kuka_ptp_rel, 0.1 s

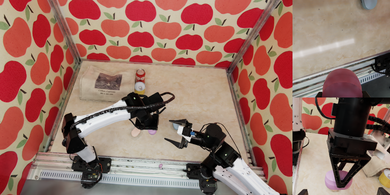R joints 44 24 26 -11 -30 -21, 112 -79 256, 28 95 -12, 93 -24 28, 77. L joints -60 91 89 -73 9 -56, 143 -1 199, 0 -31 -95, -10 -95 31, 41. Camera -182 24 974, 54 1 -84, 6 -100 2

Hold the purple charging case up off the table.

R: PTP_REL {A1 -2.03, A2 3.44, A3 -0.07, A4 0.65, A5 -2.10, A6 0.42}
R: GRIP(77.1)
L: PTP_REL {A1 -0.01, A2 -0.24, A3 0.06, A4 -0.25, A5 -0.09, A6 -0.04}
L: GRIP(34.3)
